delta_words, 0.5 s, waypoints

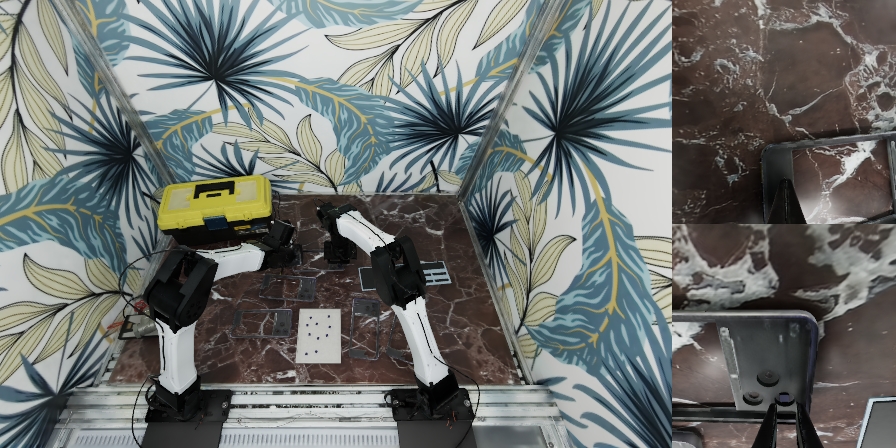R 15 854 510, 1 100 -1, 100 -1 1, 13. L -132 859 543, 27 83 49, 96 -29 -4, 0. Camera 878, 0 78 62, 100 0 0

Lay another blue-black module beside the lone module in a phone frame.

R left 6 up 60 away 5 tipaway 7 tipleft 4 close 1 L left 2 down 3 near 2 tipnear 1 tipleft 1
